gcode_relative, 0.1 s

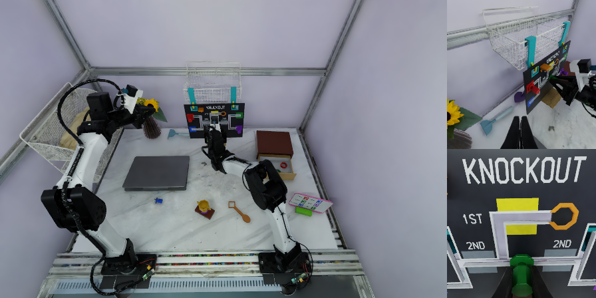R 556 -30 214, 100 0 -7, 0 -100 2, 17. L 485 223 371, 68 -68 -27, -71 -70 0, 0. Camera -130 -54 881, 63 -1 -78, -1 -100 1

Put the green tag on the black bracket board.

T1 G91 G1 X-0.5 Y0.1 Z-0.2 A0.0 B0.0 C0.0 S0.0
